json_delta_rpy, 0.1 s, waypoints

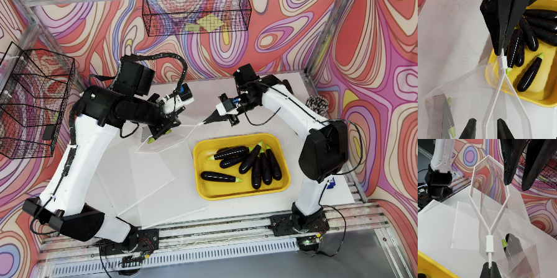R 298 -8 273, -27 93 -23, 84 35 41, 2. L 273 87 329, 31 -50 -81, -92 -36 -13, 17. Camera -114 14 865, 50 -3 -86, -10 -99 -3

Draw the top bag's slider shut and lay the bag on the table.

{"right": {"position": {"x": 8.7, "y": -13.0, "z": -2.0}, "rotation": {"roll": 1.1, "pitch": 0.1, "yaw": -0.8}, "grip": 0.00}, "left": {"position": {"x": 16.8, "y": -31.9, "z": 0.0}, "rotation": {"roll": -2.0, "pitch": -5.8, "yaw": 2.2}, "grip": 0.20}}
